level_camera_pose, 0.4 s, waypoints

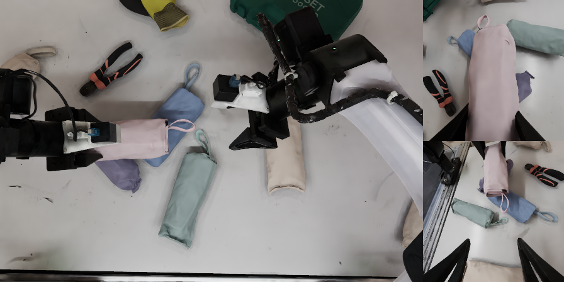R 40 606 160, -69 70 -20, -6 22 97, 77. L -206 640 138, 54 83 15, 7 13 -99, 50. Camera 737, 0 98 21, 100 0 0
R510651290431570480494522597077 L448660284554583515507513401050

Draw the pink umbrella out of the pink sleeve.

R509651290431569480493521597077 L449655290562577514499519402010
